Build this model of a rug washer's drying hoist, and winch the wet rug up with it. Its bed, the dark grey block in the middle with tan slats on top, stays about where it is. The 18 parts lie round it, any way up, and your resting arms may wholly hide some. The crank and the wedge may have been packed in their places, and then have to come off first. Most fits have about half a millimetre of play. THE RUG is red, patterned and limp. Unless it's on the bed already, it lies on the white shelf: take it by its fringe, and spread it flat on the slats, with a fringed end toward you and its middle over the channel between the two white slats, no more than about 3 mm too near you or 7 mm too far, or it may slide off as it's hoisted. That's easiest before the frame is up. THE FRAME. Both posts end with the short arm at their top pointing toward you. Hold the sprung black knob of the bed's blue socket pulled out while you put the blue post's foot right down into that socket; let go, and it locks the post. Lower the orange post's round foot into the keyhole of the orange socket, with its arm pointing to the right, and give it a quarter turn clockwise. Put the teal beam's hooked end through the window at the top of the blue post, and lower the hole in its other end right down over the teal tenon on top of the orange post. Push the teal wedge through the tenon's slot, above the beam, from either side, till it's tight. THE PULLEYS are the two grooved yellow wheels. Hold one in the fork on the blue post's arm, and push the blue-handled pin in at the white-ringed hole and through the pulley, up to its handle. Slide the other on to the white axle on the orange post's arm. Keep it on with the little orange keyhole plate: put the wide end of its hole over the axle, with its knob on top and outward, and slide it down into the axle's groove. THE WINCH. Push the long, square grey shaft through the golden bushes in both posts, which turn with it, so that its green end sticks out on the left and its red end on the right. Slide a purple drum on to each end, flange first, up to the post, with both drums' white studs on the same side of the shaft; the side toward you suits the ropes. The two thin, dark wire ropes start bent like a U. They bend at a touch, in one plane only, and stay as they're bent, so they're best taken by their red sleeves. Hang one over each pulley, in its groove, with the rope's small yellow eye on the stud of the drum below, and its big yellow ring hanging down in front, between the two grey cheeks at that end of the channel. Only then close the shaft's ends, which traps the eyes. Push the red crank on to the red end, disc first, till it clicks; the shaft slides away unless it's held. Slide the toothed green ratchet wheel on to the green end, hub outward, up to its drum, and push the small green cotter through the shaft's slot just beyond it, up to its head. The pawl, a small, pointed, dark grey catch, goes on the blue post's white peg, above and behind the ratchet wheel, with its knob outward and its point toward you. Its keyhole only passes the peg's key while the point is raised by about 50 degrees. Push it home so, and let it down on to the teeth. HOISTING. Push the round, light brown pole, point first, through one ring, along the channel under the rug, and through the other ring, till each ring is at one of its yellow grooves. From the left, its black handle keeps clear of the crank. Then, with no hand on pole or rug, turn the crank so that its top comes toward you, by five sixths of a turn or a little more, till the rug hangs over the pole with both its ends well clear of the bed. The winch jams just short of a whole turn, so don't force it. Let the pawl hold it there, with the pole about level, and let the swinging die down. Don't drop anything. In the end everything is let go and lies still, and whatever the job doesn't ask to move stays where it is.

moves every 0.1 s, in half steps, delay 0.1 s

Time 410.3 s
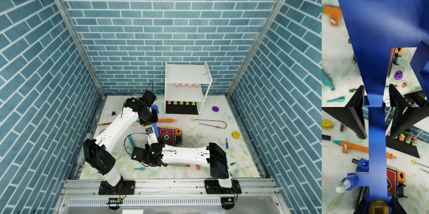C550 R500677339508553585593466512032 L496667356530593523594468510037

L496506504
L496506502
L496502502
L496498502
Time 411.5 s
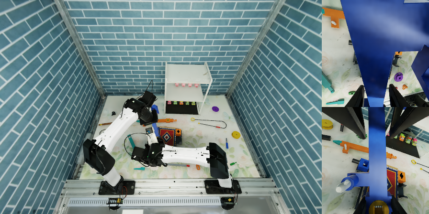C550 R500677339508553585593466512032 L496667356529592525594467511037

hold
L500500500500502500463
L500500500500502500463
L500500500500502498479
L502500498500502498479
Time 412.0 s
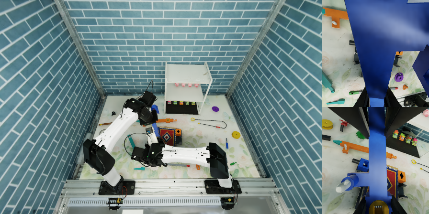C550 R500677339508553585593466512032 L495667356529593525594468511022

L504500498500502498479
hold
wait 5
R500500500500500500515
R500500500500500500515
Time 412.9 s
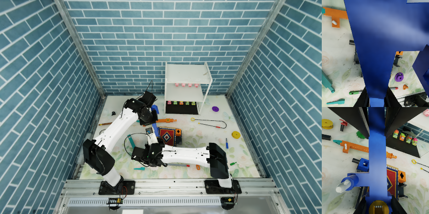C550 R500677339508553585593466512032 L495668356529593524594468511022

R500500500500500500514
L500496502
L500496504
L500496504
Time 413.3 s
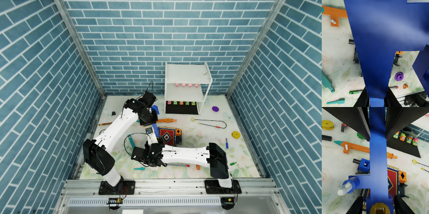C550 R499677339508553585594467512046 L495668356529593524594468510022

R501490484 L500496502
R500480466 L500496502
R503472452 L500496502
R506468447 L500496502
R537478459 L500496502
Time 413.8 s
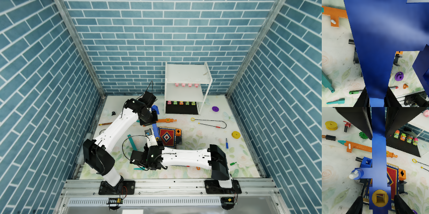C550 R498674333506553585594468513046 L495668356529593524594468510022

R560482472500504494500 L500496502
R569484481 L500496502
R565478486
R553480486
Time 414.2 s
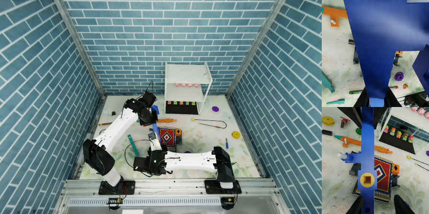C550 R505672328508553584593466513046 L496668356529593524594468510022

R543488487
R537492489
R532494492
R528492494
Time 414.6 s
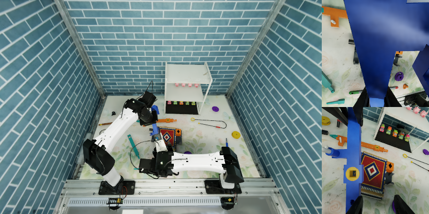C550 R511671327508553584594467512046 L496668356529593524594468510022

R528492494
R528492494
R528492494
R522492495
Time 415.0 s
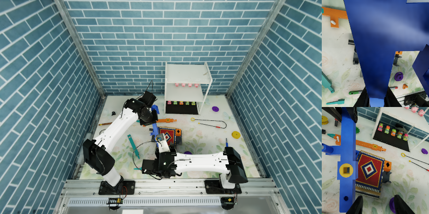C550 R514670326508553584594467512046 L496668356530592524594467510022

R516492497
R512494497
R512496497
R512496497
R512496497
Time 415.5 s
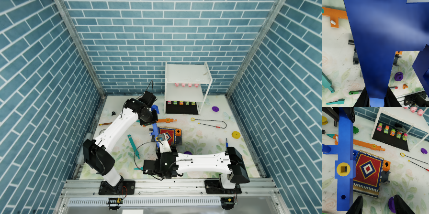C550 R515670326508553584594467512046 L496668356530592524594467510022

R510496499
R506496500
R502498500
R500498500
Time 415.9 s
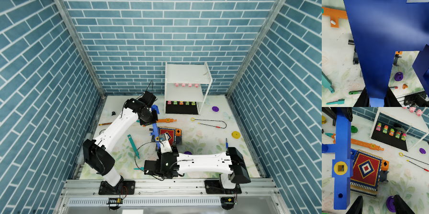C550 R516669325508553584593467512046 L496668356530592524594467510022

R500500500
R498500500
hold
R495498510499486508500 L504498500508512495490
R491498521497472514500 L506494500517524489490
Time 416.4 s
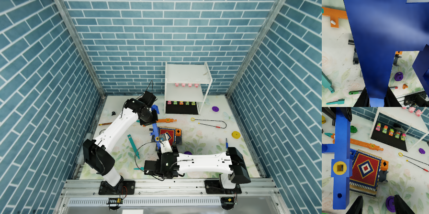C550 R517670325508553584593466512046 L496667356530592524594467510022

R486494531497460520500 L510494497525534484490
R470488536496454526500 L510498497527540484490
R454492535494450528500 L516500501527544482490
R442496532492446527500 L520502505529548482490
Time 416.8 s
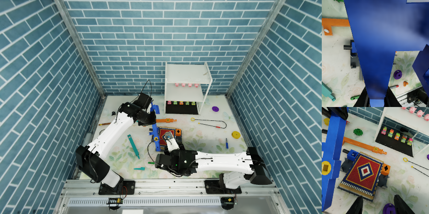C550 R522669330492553584592472526046 L495665355540587530592461493022

R436492530492442529491 L522502505529550480490
R434486528494440530491 L524500502531550480490
R433480525496436532495 L526494502533550478490
R433476523496436534500 L526492500535550478490
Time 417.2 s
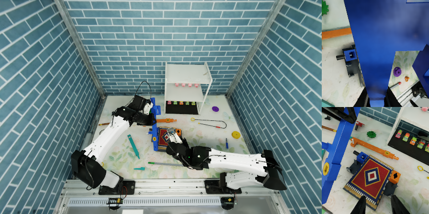C550 R520672336472556578587481545037 L496665354553579532584455470022

R435472520498434536500 L526490500535552478490
R435470518498432536500 L526490498535552478490
R437466514501432538500 L528490498535552478490
R439462512503430538500 L528490494534552476490
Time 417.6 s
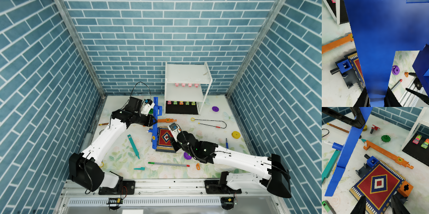C550 R518673342450556567577493563037 L497664355566569530572455448022

R441458510505430540500 L526490492534552476490
R444456508505430540500 L525488490534554476490
R444458508505430540500 L523488490534554474490
R448466505505428538500 L525492488534554474490
